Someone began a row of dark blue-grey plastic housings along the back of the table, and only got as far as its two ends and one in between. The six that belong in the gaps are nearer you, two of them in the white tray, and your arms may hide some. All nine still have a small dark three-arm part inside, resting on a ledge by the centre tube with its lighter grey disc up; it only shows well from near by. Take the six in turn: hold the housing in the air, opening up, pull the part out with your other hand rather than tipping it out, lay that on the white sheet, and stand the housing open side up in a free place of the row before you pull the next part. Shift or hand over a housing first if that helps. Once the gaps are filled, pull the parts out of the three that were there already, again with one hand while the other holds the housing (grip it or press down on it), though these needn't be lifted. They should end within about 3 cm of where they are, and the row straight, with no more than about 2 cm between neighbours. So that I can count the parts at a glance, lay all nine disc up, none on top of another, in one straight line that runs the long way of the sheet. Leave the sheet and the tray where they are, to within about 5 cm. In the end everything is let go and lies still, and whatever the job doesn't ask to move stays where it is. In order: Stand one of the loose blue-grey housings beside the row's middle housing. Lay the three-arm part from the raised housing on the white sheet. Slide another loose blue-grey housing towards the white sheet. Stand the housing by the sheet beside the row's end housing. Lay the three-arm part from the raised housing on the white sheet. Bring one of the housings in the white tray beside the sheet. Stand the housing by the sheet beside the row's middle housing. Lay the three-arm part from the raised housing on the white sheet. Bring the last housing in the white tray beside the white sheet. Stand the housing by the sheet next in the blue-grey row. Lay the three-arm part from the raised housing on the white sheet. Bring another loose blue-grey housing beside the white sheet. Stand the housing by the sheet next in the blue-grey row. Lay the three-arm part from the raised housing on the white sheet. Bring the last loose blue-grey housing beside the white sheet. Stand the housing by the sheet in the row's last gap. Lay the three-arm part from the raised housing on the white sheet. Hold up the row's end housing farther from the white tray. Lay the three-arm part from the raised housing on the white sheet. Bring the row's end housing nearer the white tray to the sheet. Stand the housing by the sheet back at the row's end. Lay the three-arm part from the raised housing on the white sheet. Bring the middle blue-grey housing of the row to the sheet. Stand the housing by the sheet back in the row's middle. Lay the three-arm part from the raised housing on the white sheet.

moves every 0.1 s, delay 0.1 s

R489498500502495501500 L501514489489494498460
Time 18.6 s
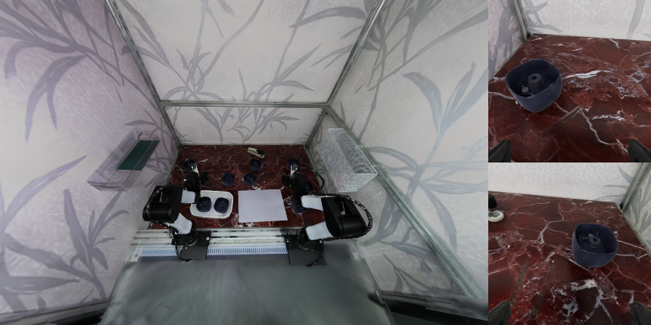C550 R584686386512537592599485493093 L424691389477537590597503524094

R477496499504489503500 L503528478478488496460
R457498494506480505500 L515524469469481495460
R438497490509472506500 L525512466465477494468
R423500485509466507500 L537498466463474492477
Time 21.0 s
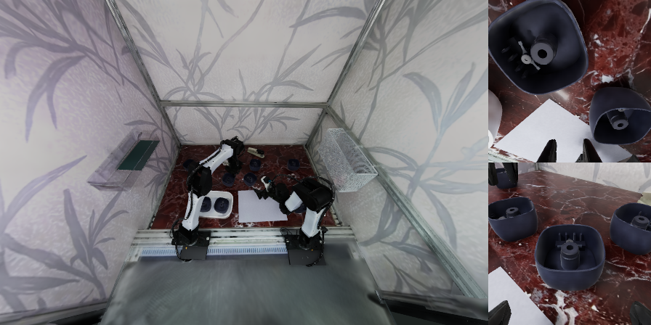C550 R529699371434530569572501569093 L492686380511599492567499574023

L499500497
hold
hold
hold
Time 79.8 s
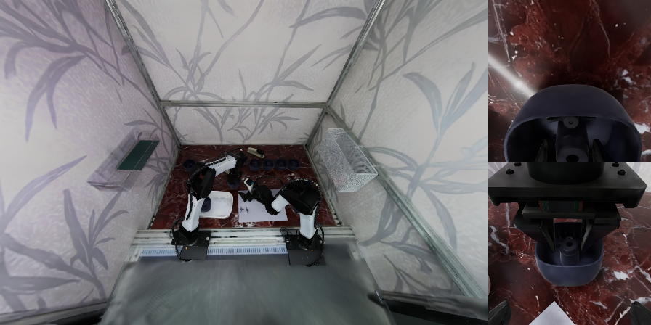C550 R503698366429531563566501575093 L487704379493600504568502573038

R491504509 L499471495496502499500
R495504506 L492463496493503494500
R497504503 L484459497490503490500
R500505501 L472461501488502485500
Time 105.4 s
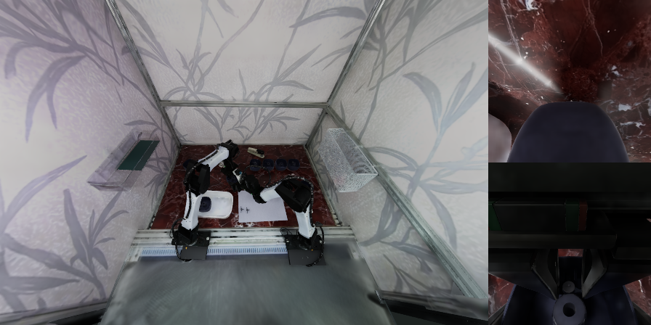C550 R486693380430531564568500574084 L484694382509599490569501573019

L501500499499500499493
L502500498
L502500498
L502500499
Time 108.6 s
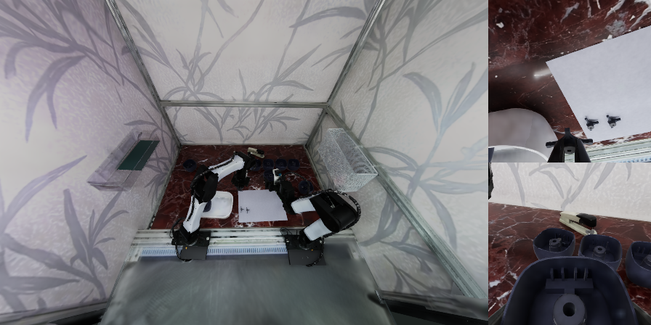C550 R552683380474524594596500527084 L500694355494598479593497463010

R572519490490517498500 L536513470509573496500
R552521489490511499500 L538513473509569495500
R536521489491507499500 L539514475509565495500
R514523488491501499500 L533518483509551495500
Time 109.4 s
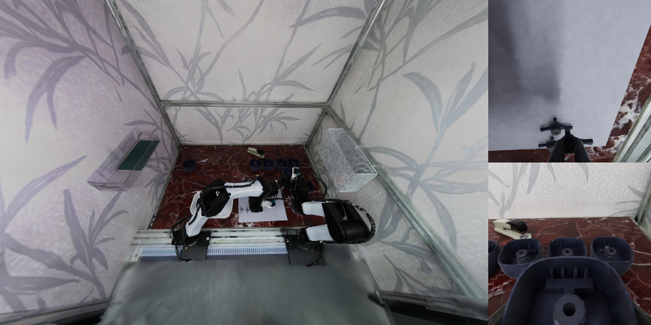C550 R579681381500524597600500500084 L518703330486599493508495400010

R497523487492496499500 L503523512506502501500
R498519489493497500500 L503519512506502500500
R498512494495498500500 L503516512506502500500
R499504498 L503514512506502500500
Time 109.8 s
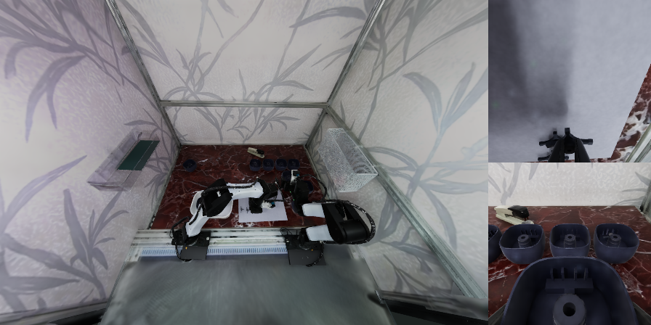C550 R578686378497530595600500503084 L517707330485599494506495400010

L503512512506501500500
L503511512506501501500
L502511512506501501500
L503510512506501501500
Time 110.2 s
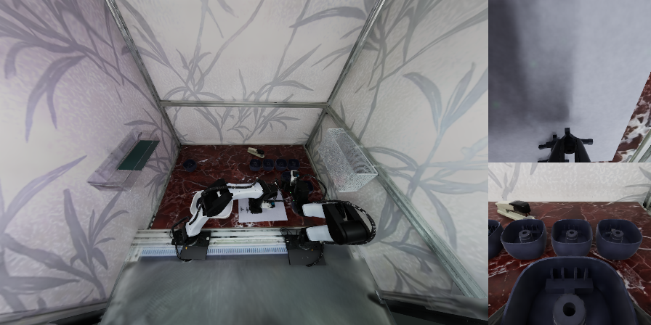C550 R578687378497531595600500504084 L517708330486599494506495400010

L503510512505501501500
L503509510504501501500
L503505508503501500500
L503500506503501499500
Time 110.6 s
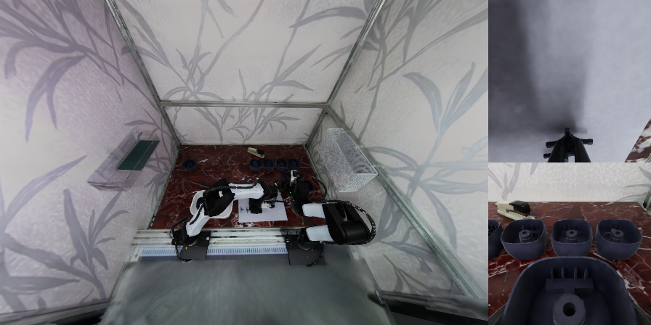C550 R578687378497531595600500504084 L517710331484599497505498400010

L503498504
L502498502
L501497501
L501497500
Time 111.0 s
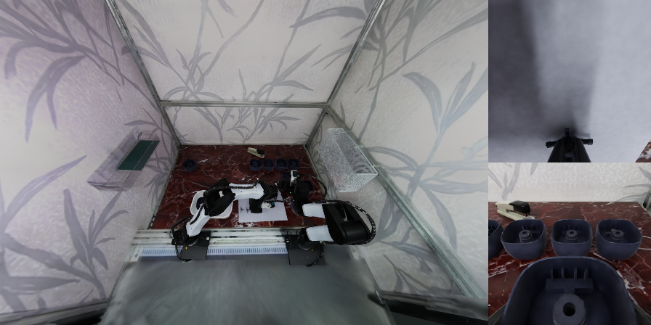C550 R578687378497531595600500504084 L518711333484599499505500400010

L501497500
L501497500
L501497500
L500498500
L500498499
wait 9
L500498500500499499529
L500498500500500499529
L500498500500500499517
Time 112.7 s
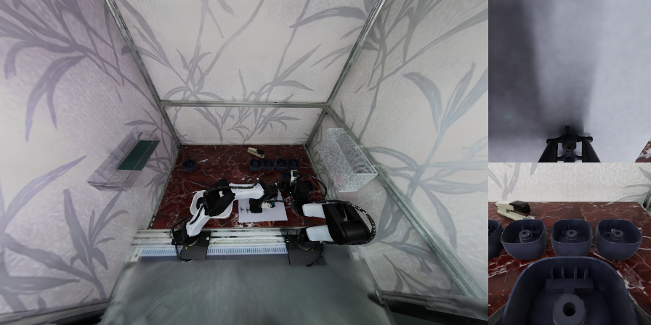C550 R578687378497531595600500504084 L518711333484599499505500400029

hold
R501499500 L498495499
R502498500501502500500 L497489499499499501500
R497499501501504500500 L492478503500495499500
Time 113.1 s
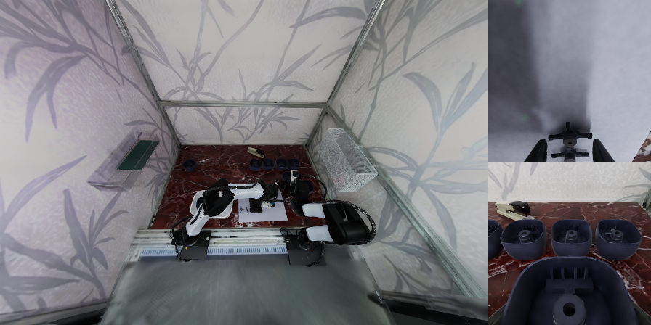C550 R578686378497531595600500503084 L518709333485599500505500400038

R491500502501505500500 L488469509500491497500
R475502505501506500500 L476466519501483494500
R462504508501507501500 L463469526501477493500
R448506511501506501500 L447477529500471494500
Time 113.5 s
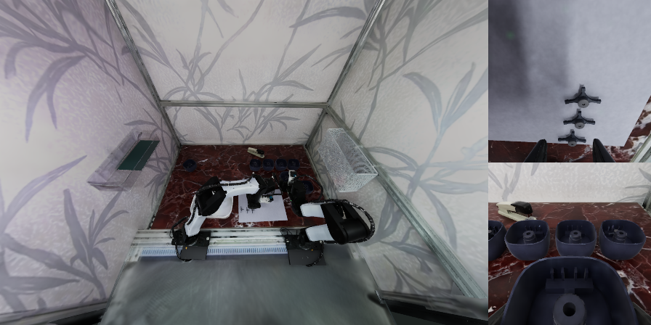C550 R572687378498531595600499502084 L513700337490599500515501401038

R443506511501507501500 L441483532500469494500
R440507511501507500500 L440485533501468494500
R439509510500507500500 L442484534502468493500
R439513509499507499500 L444483534503468493500
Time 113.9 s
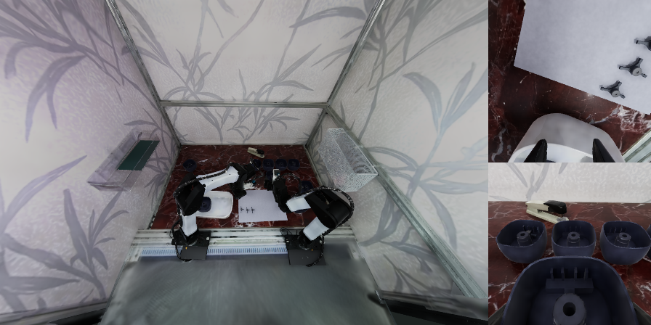C550 R546688382495530595600500505084 L489691350497600499552501414038

R440518507497506497500 L443484534504468494500
R440521508496505496500 L447485532504470495500
R441522509495504495500 L451487529503473495500
R448523520495503494500 L465492521502480496500
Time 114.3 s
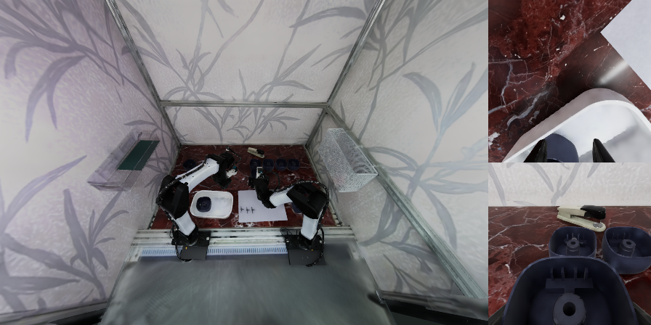C550 R524689386494529596600502506084 L471684360502600504576501435038

R454524530495502494500 L477494516502486497500
R465525539496503494500 L492497510501493498500
R472525542496502494500 L501498507501497498500
R484523535496503495500 L504498506
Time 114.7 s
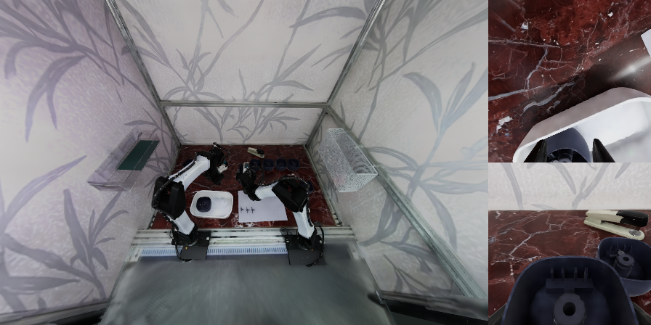C550 R506691397493528596600503507084 L462683364502600505585501447038

R492520526497503495500 L504498506
R497518512496501495500 L504498507
R498519502496500495500 L504498507
R501519498496500494500 L503499506
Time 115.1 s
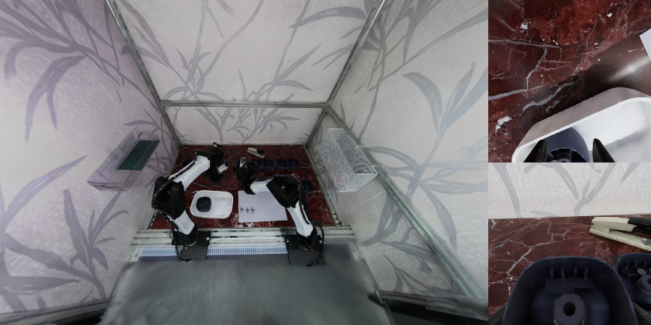C550 R502692406495528596600504504084 L462682364503600505585500447038

R501518498496500495500 L502501504
R501518498496500495500 L501503503
R501518499496500495500 L501502503
R501516499497500495500 L501503502
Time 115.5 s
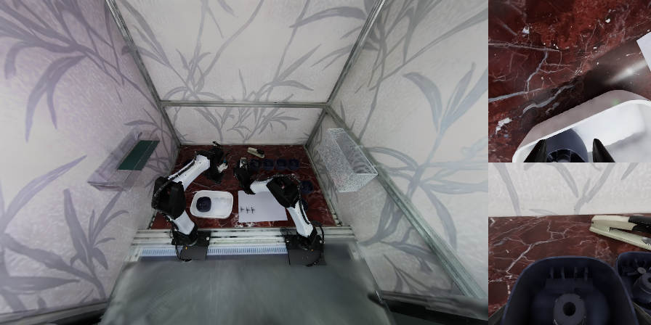C550 R502693406496529596600502504084 L463682365504600506585500448038

R501510499498500497500 L501503502
R500503499 L500503501
L500502500
R499498500
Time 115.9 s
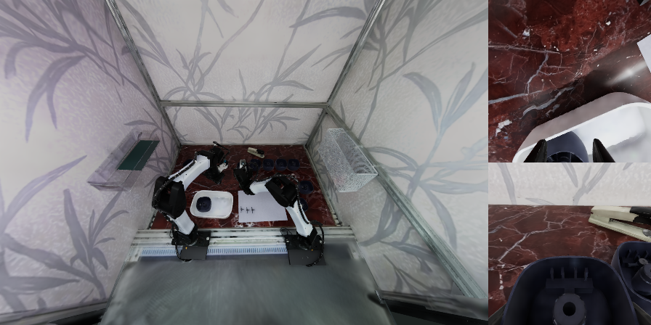C550 R503697406497532595600499504084 L463682365504600507585500448038

R499497500
R499498500
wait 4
R500500503 L497497498503490499500
R499502505 L495494497507479497500
R498506511 L486499486509461497500
R498512515499499499500 L478502474510447496500
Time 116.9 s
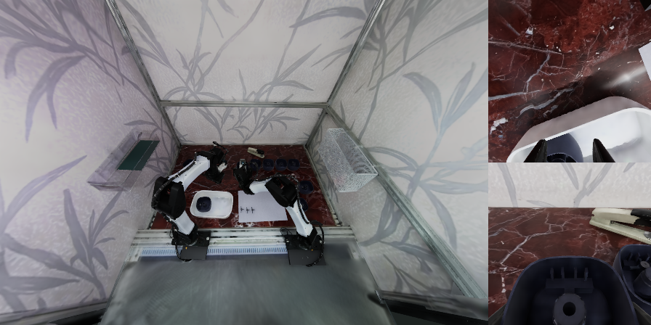C550 R502696407496531595600500504084 L463682364505600509591499457038

R500516520 L470507464511435498500
R502517522 L465511460511428500500
R502514521 L462513458512427503500
R501512519 L462514456511427506500
